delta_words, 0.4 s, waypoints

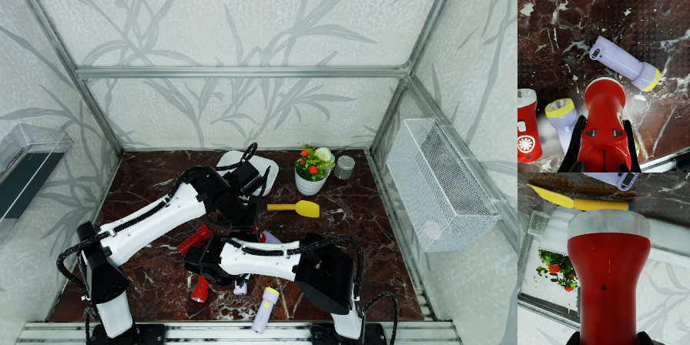R -22 718 368, 36 46 81, -93 24 28, 32. L -37 667 366, 26 95 16, 96 -23 -17, 20. Camera 880, 0 77 64, 100 1 0

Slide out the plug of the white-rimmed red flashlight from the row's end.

R left 2 up 5 away 2 tipaway 2 ccw 1 tipright 1 close 32 L right 1 down 3 tipaway 0 close 20
